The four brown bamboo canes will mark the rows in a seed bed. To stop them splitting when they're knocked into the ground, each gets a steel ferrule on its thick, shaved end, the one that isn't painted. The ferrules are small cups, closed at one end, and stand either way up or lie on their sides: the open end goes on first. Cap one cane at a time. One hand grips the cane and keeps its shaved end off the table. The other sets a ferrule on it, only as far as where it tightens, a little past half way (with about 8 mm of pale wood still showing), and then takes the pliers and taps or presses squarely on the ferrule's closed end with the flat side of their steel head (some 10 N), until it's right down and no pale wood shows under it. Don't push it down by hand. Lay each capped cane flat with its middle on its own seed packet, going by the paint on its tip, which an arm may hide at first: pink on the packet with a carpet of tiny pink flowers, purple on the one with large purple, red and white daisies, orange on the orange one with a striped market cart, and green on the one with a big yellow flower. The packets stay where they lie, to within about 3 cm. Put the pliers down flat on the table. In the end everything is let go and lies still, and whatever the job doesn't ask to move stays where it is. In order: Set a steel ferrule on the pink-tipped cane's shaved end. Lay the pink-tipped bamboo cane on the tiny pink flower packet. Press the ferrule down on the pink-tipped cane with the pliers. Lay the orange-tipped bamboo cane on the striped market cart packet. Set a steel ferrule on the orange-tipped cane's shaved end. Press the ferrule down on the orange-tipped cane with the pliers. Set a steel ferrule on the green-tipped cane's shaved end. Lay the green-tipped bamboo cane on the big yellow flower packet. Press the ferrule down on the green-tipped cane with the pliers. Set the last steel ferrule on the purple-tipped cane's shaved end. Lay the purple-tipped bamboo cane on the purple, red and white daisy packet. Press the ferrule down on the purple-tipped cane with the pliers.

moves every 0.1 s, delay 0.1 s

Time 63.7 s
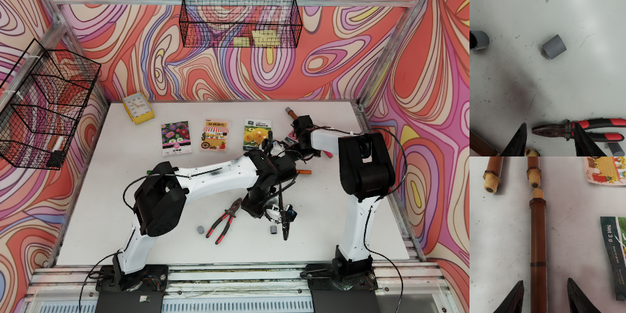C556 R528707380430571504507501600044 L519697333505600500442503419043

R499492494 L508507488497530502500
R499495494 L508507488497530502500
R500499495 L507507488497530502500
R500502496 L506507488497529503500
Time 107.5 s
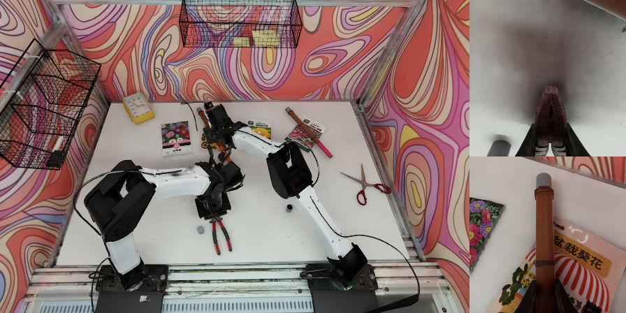C556 R477709427467568565590503543019 L485713334499600498595502532025

R505500502
hold
hold
R499500498
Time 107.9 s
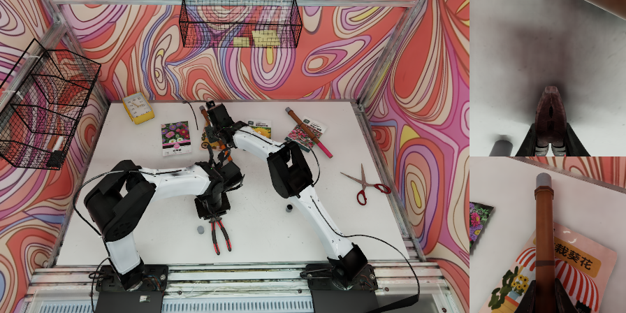C556 R478709428469568566591502541019 L484713334498600498595502532025

R499500498
R499501498
R499501498
R499500498
R499501499
R499501498
R499500499
R499501499
R499501499
R499500499499499500520 L500499500500500500520
R499500499499499500520 L500499500500500500520
R499499499500500500517 L501498500500500500518
R500498500 L502497502
R500491500 L503490503
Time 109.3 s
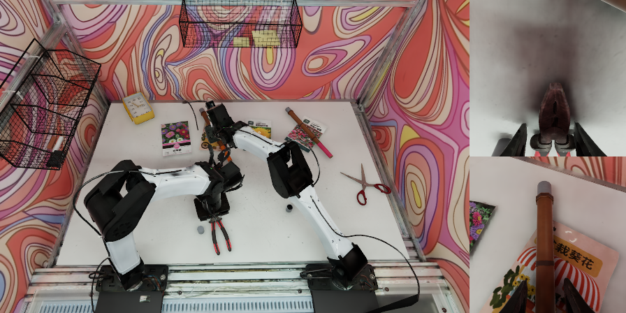C556 R478709428468568566591502542037 L484713334497600497595503532043

R501483500 L502483502
R503472497500499500500 L501472503502502498500
R506463494 L499464504502504498500
R511461487501497500507 L496467508505510496500
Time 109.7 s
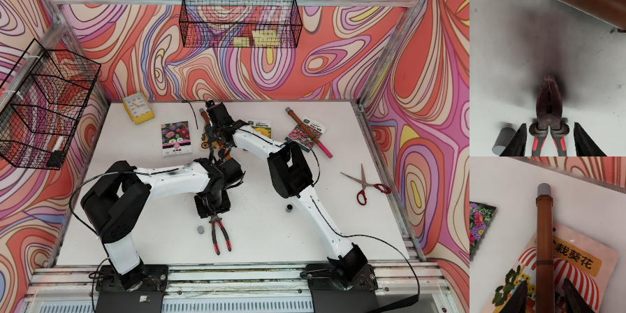C556 R478709427469570564591502542037 L485706335499600499595501530043

R514457482502495501507 L492474512507516496500
R517461479504494502500 L489487515509521495500
R516466482506493503500 L489496517510524495500
R518474481506492503500 L490503518510525495500
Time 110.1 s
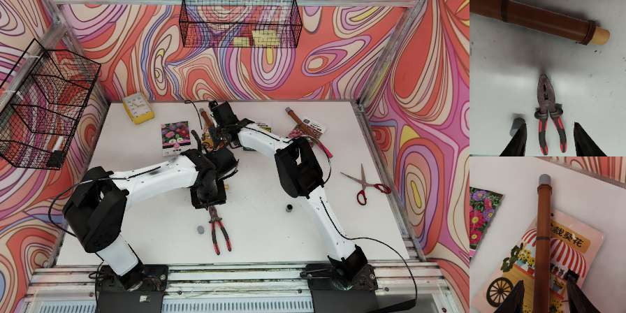C556 R484703419467572561589502546043 L482698339505600506599494515043

R518477480506491504500 L495503520512526493500
R519477477507490504500 L498501523513527491500
R519474475508489505500 L500500523513528490500
R518472475509488505500 L502499523513528489500
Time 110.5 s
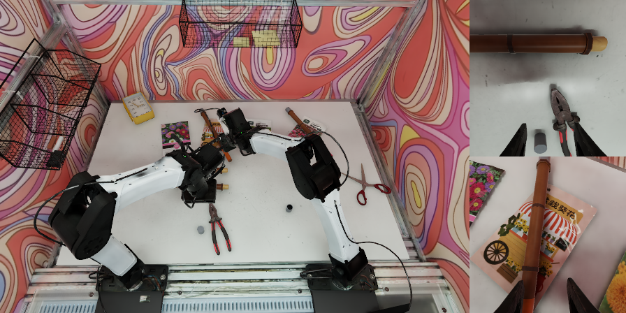C556 R492705410463573557585502552043 L476699344511599512599490492043

R518472474509488505500 L503499523514529489500
R518474474509488505500 L504499522514529489500
R519476473508488505500 L504498522514529489500
R519478472507488504500 L505497523514529488500
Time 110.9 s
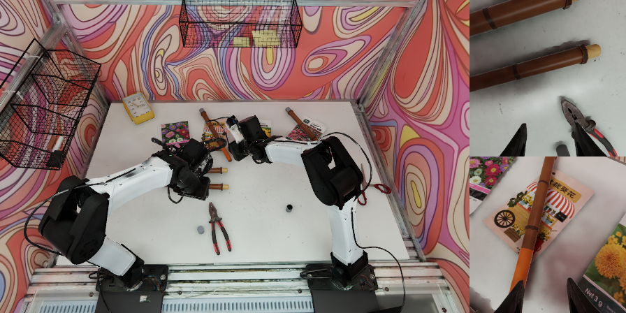C556 R500703399456571555580503560043 L473700349521596517594486468043

R519480471507488504500 L505497522515530488500
R519481470507487504500 L505496522515530488500
R520483469507487504500 L505496521515530488500
R520484469507487504500 L505496521515530488500
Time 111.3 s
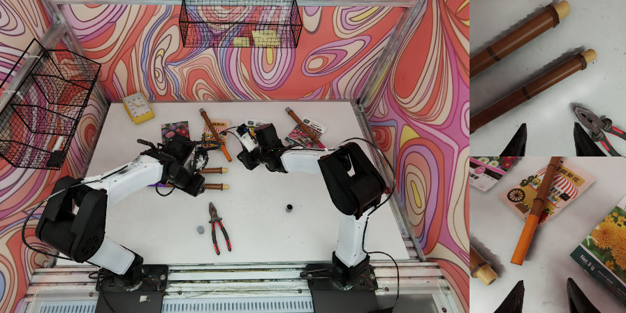C556 R509702389449569551574504568043 L470699355532592520582483445043

R520485468507487503500 L505498520514530488500
R520485467506487503500 L505501520514531488500
R520486466506486503500 L505501520514531488500
R520487466506486503500 L506497523515531487500
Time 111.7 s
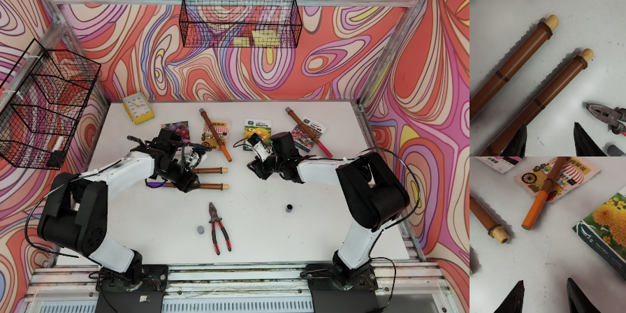C556 R517700379443567547567504574043 L467701360544588518564483425043

R521490465505486503500 L507493524516531487500
R520491463505486502500 L506493523516530487500
R520493462504486502500 L505495519514530487500
R521495460503486502500 L503497516513530487500
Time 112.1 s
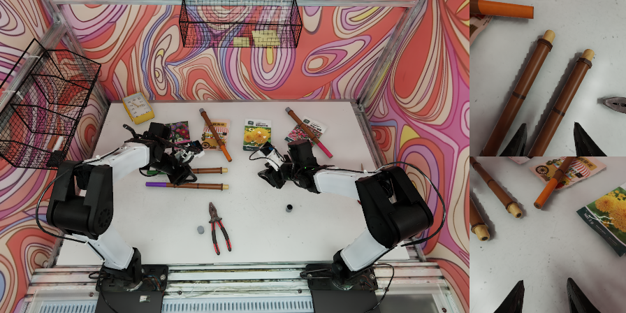C556 R525698370438564544559502580043 L465699367555582516542489410043

R522498458502485502500 L503498515512530487500
R522500456501485501500 L502503515512528488500
R521501454501485501500 L501509514510526488500
R520501453500484501500 L501517512507520490500
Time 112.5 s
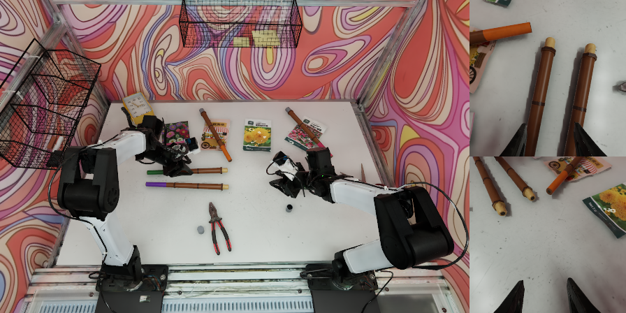C556 R534697360433563540552501586043 L462700374563577510518498402043

R519502454500485501500 L501520509504513491500
R512503462499487501500 L504515504503508493500
R508508464498488502500 L506507502502505493500
R506511467497490502500 L507502502502503494500
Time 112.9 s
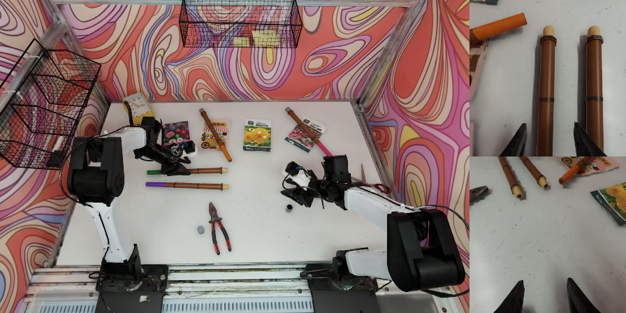C556 R540697352430562535544499590043 L461705376566575505508500400043

R507512469497492502500 L507501502501502494500
R505509472498493502500 L507502502500501494500
R502507477499494502500 L507502502500501494500
R500507481499495503500 L507502502500501494500
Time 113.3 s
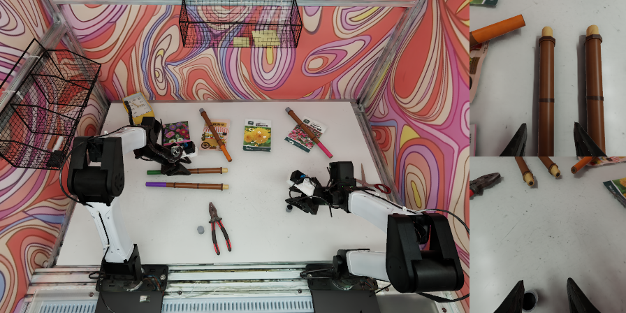C556 R544701347429563532540500591043 L461705376566575505507501400043

R499508483499495503500 L506501502500501495500
R499508484499496503500 L504500503501500496500
R499509485498497503500 L502499503
R499509486498497503500 L501499502
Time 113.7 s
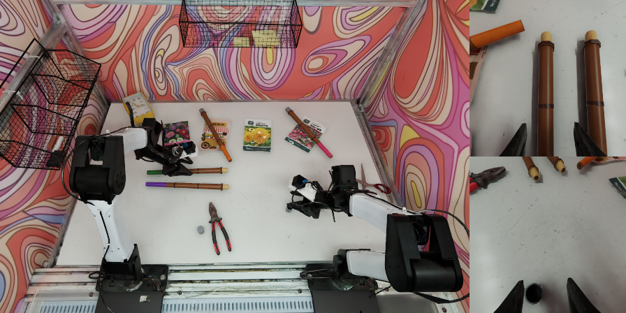C556 R545703345428563531539500592043 L463705377570571505506500400043

R499506489499497503500
R498503490499497502500
R497501491499498503500 L499501499
R496501491499498503500 L499502499
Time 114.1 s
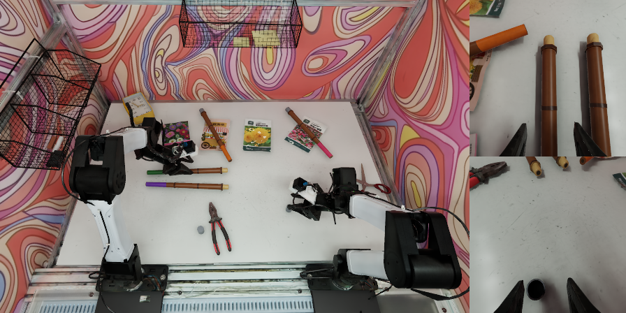C556 R545704344428563530538499592043 L463705377570571505506501400043

R496501491498498503500 L499501498
R496501490498498503500 L499501498
R497500492498498502500 L499501498
R498500494 L499501498
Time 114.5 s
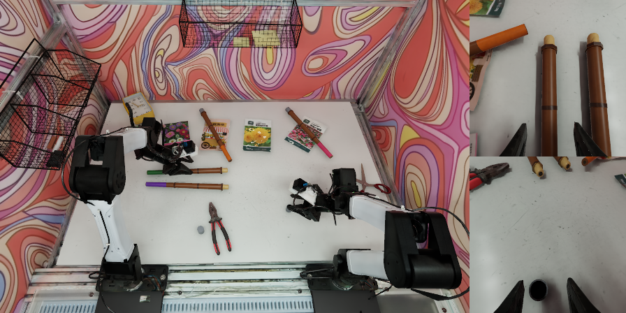C556 R545704343427562529537500593043 L463705377570571505506501400043

R499499496 L499501498
R500499498 L500501498
L500501498
hold
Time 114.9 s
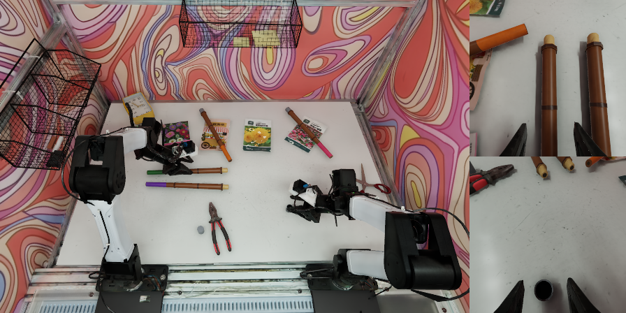C556 R544704342426561528536501593043 L463705377570571505506501400043

hold
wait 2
R500505500
R499509500
R499513500
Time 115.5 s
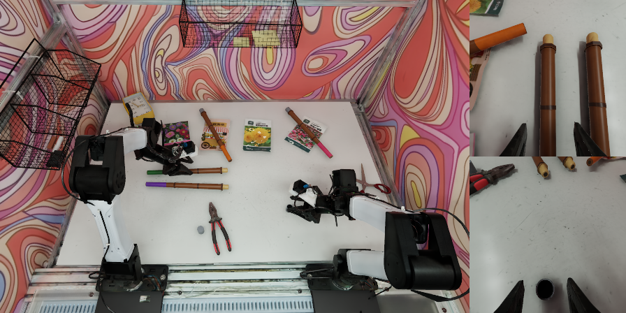C556 R544705341426561528536502593043 L463706377570571505506501400043

R499514501
R500513503
R500510504
R500510504
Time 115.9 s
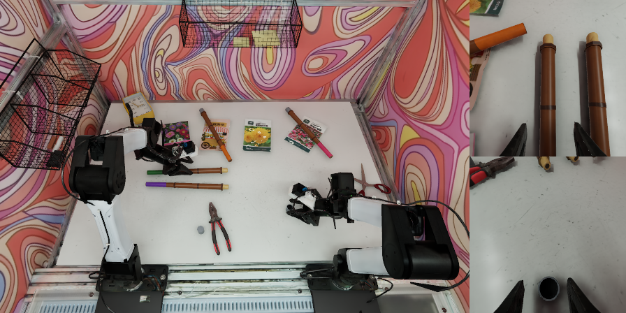C556 R544709341426562527536503593043 L463706377570571505506501400043

R500509503
R500510503
R499507502
R499505502
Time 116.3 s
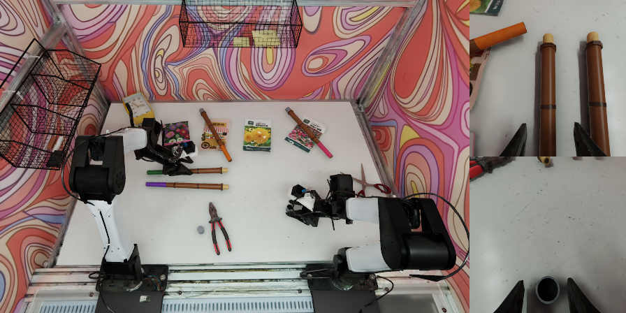C556 R544711341426562527536502593043 L463706377570571505506501400043

R499502502
R500502502
R500503501
R500503501
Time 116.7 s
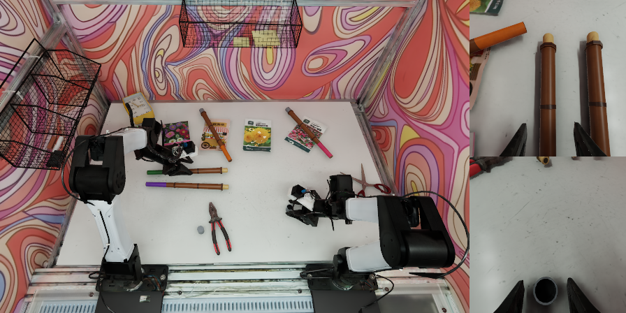C556 R544711342426561528536501593043 L463706377570571505506501400043

R500503500
hold
hold
hold
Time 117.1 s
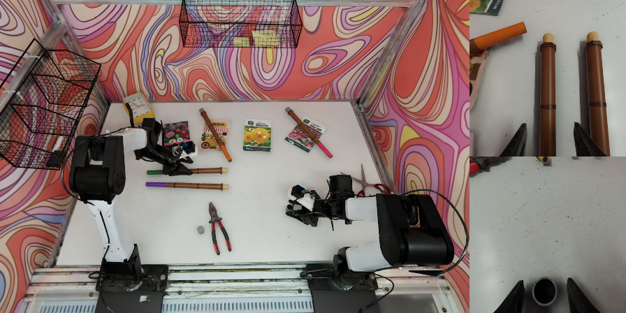C556 R544712342426561528537501593043 L463706377570571505506501400043

hold
R500500500500501500460
R500500500500501500460
R500500500500500500478
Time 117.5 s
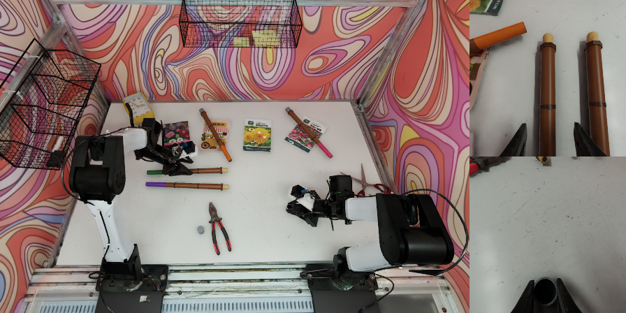C556 R544712342426561528537502593021 L463706377570571505506501400043

R500500500500500499480
R500500500501500499480
R500500500501500499480
R501496500499500496490
R501493500498501493490
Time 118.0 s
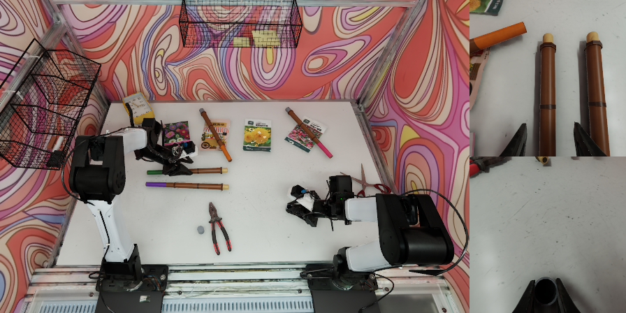C556 R544712342426561529537501593021 L463706377570571505506501400043

R501487501495501488490
R502484503493502485490
R503487503491502481490
R505493499488503478490
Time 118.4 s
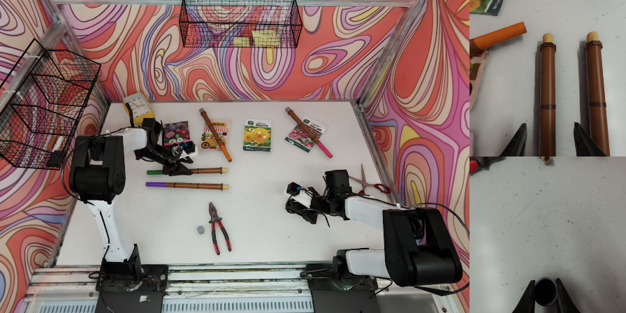C556 R543707343434570527535497594021 L463706377570571505506501400043

R507500495486504476490
R509503495486505474490
R510504496487505473490
R510505498487505473490
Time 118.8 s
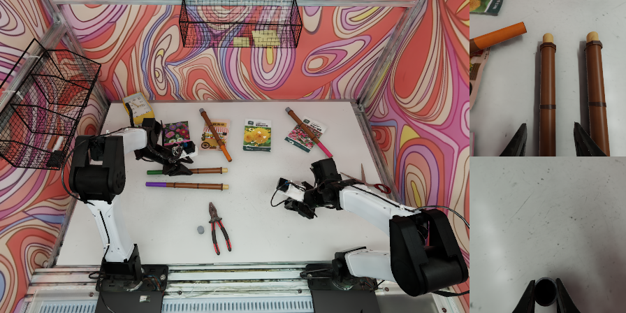C556 R542706342453586518534499594021 L463706377570571505506501400043

R511504499488505473490
R512503499488505473490
R512502498489505473490
R512501497489505472490
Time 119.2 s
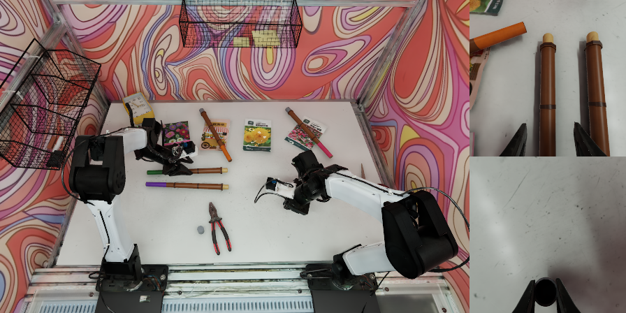C556 R543708342476597509535500594021 L463706377570571505506501400043

R512500496489504472490
R513499496489504472490
R514502496490504472490
R515504495490503472490
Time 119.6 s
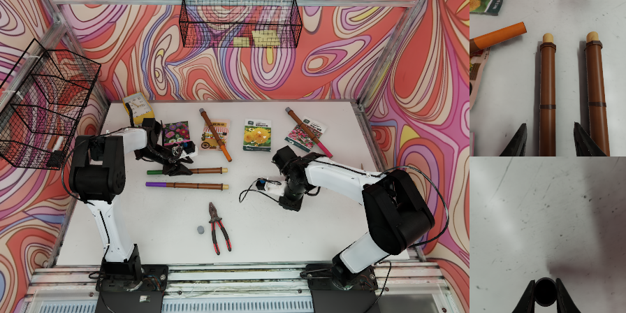C556 R544709342501600500536500593021 L463706377570571505506501400043

R514506494491503477490
R513505495493503482490
R512504496495502486490
R510504497496501488490
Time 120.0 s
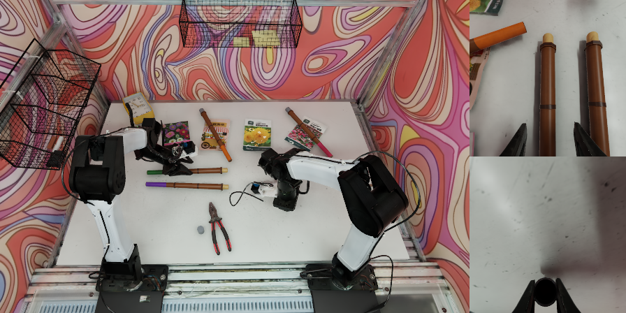C556 R546712340518598493538500593021 L463706377570571505506501400043

R508503498497501490490
R507501499497501493490
R506499499498500495490
R506499499498500495490
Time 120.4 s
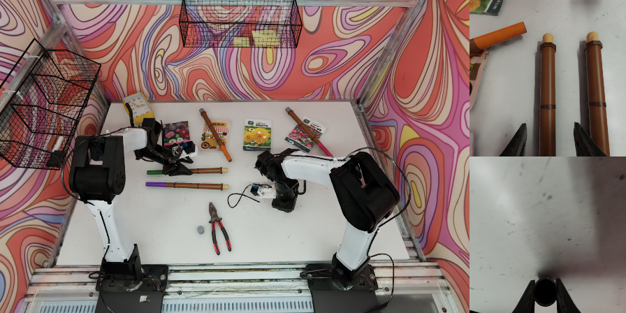C556 R546713340522597491538499592021 L463706377570571505506501400043

R506499499498500496490
R506499499498500496490
R505499499498500497490
R504499499
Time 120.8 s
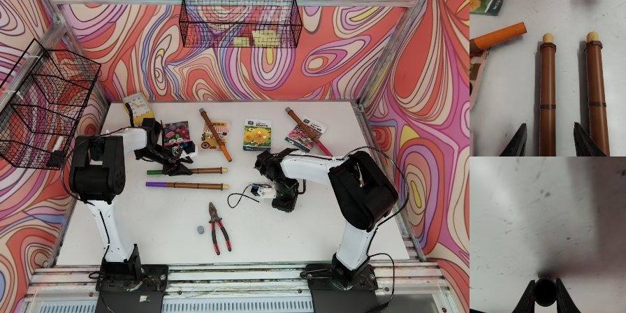C556 R547713340525596491538499592021 L463706377570571505506501400044

R503499499
hold
hold
hold
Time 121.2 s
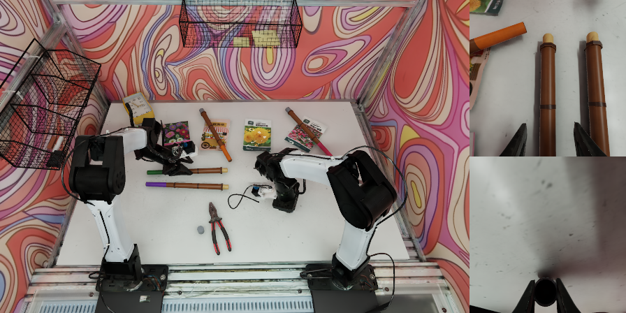C556 R548713340526596490538500592021 L463706377570571505506501400044

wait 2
R499499501500500500526 L500508502500501500500
R499499501500500500526 L500516503500502500500
R499498500500500500522 L500522503
L501527503
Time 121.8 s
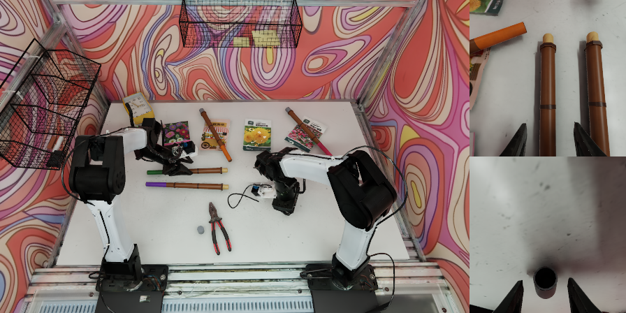C556 R547713340526596490538499592045 L463706377570571505506501400044

L501526502
R500497499502500505500 L500521501
R500495500504500509500 L500515502
R500494500507500515500 L500513502
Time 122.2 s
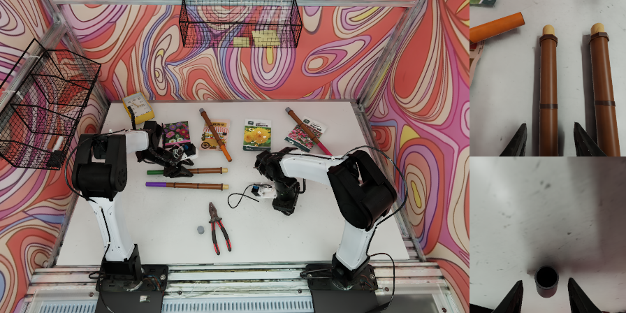C556 R548713340525596490538500592045 L463710377570571505506501400044

R497493502509499520500 L500513501
R494497503510498522500 L500513500
R491500505510498523500 L501511500
R489503506510497521500 L501506500
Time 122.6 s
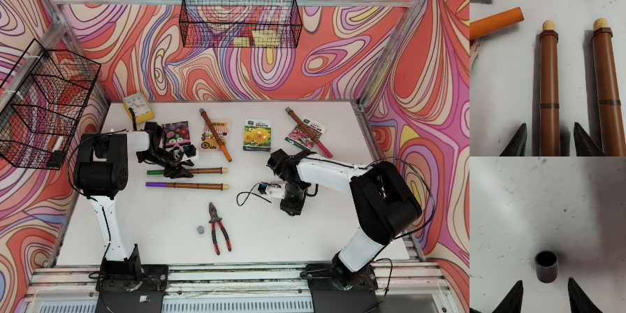C556 R550711339509599496540500591046 L463712377570571504505500400044

R488503507509497519500
R488503508508497516500
R488505508507497513500
R490506508506497509500
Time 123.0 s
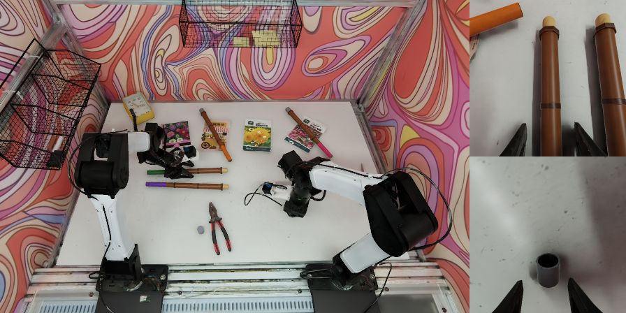C556 R549712339497600500540501592046 L463713378570571504505501400044

R491507507505498507500
R492504506504498506500
R493503505504499505500
R494502503503499504500
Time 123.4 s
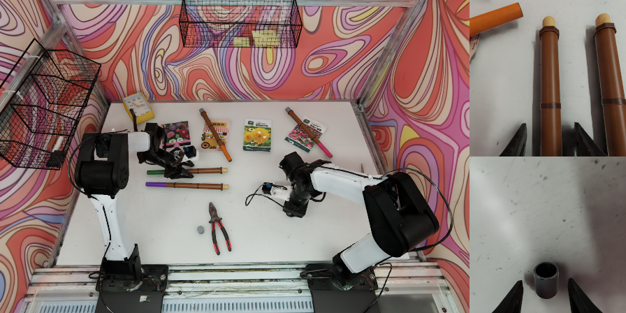C556 R548714340494600503539500592046 L463713378570571504505501400044

R495502503502499504500
R495502502502499504500
R495502502502499504500
R496501502502499503500
